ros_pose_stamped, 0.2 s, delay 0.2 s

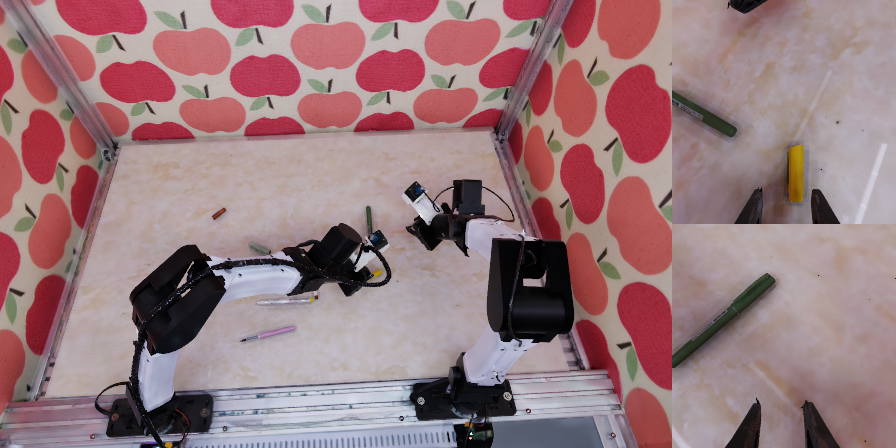R 391 -257 58, 53 43 -73, 66 -75 4, 29. L 284 -129 44, 31 -60 -74, -89 -46 0, 31. Camera -137 -44 913, 53 -2 -84, -5 -100 -1
right_pose: {position: {x: 0.3910, y: -0.2570, z: 0.0581}, orientation: {x: -0.867, y: -0.337, z: -0.348, w: 0.114}}
right_gripper: {position: 0.0286}
left_pose: {position: {x: 0.2841, y: -0.1290, z: 0.0440}, orientation: {x: 0.797, y: -0.482, z: 0.311, w: 0.188}}
left_gripper: {position: 0.0310}

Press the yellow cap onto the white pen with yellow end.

right_pose: {position: {x: 0.3869, y: -0.2466, z: 0.0646}, orientation: {x: -0.858, y: -0.347, z: -0.349, w: 0.148}}
right_gripper: {position: 0.0260}
left_pose: {position: {x: 0.2820, y: -0.1378, z: 0.0461}, orientation: {x: 0.787, y: -0.494, z: 0.311, w: 0.200}}
left_gripper: {position: 0.0298}
